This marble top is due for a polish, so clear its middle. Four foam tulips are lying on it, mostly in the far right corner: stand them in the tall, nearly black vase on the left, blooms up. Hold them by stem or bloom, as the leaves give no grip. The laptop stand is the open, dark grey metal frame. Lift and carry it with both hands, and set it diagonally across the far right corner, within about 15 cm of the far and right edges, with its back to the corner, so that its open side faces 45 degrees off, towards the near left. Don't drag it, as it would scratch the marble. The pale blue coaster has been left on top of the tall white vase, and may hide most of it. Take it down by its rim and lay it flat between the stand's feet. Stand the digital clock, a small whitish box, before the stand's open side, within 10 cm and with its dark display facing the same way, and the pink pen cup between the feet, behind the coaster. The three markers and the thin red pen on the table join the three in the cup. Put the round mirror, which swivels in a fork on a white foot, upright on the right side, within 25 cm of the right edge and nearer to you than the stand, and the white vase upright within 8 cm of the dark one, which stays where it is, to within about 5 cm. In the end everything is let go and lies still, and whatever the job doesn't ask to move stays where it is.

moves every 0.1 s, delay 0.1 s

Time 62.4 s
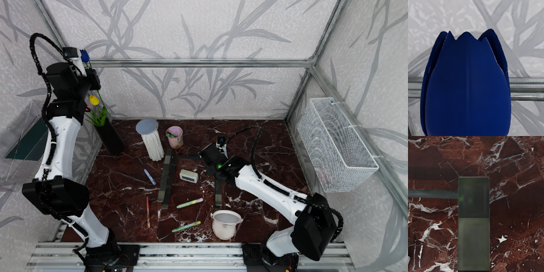C551 R514678356504580560600500494061 L390601414492509599599508507001

hold
L495499497501499500499
L489499494501497500499
L482501490501495500499
L478503487501494500499
L477503484502494500499
L478498482503495501499
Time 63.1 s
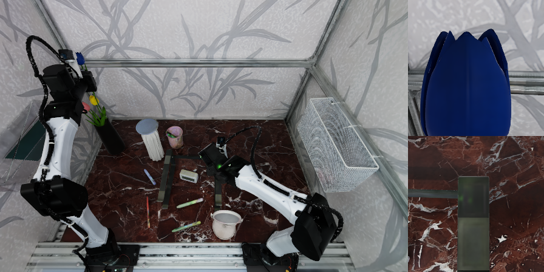C551 R514678356504580560600500494061 L384604412487511599599508512001

L482494486505496501499
L486494491506497501499
L490499500505499501499
L492505506504500501499
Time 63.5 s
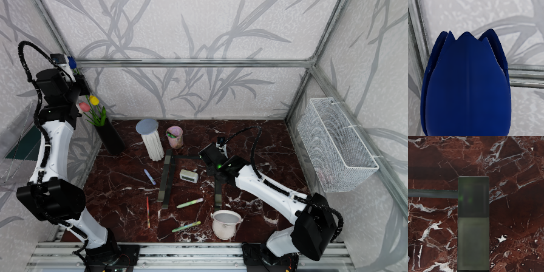C551 R514678356504580560600500494061 L377606410482510598598508517001

L493507510504500501499
L493515514503501501499
L493527514501500500499
L492537513499498500500
